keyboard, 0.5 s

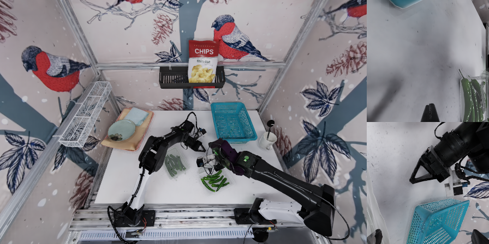R 152 695 371, -22 73 65, -25 -68 68, 90. L 129 851 468, 79 57 -23, 30 -68 -67, 0. Camera 898, 0 77 64, 100 0 0

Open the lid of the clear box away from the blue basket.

R> d1 r14 w3 k3 x5 L> a21 r36 s1 i3 e2 l1
